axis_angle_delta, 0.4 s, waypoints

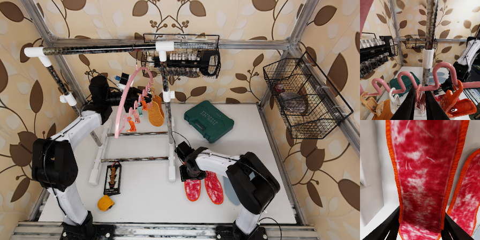R 246 -112 23, 15 4 -99, 17 -99 -1, 65. L 427 71 359, 5 -100 0, -100 -5 1, 18. Camera -120 -65 887, 64 1 -77, 1 -100 0

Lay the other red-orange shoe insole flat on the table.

right position: -0.3 -0.5 -0.8; rotation: -0.62 0.66 0.41 1.7; gripper: 6.2
left position: -0.1 0.0 0.0; rotation: -0.11 0.99 0.00 0.3; gripper: 1.2
